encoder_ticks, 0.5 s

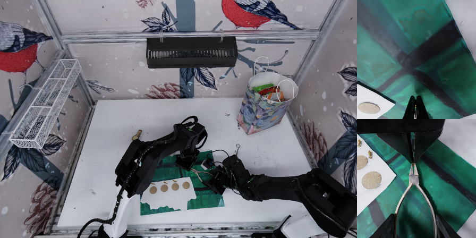R joints 38 87 26 17 -11 -11, 250 -65 26, 42 59 -70, 81 -59 -1, 55. L joints -40 124 95 -59 5 -97, 306 19 26, -4 -6 -100, 83 -56 1, 4. Camera -123 64 886, 64 0 -77, -2 -100 -1
2480,3038,2339,2236,1923,1919,55,1592,3462,3132,1373,2109,946,4

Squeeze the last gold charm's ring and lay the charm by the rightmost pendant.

2480,3052,2323,2264,1926,1917,54,1589,3475,3129,1380,2118,947,2
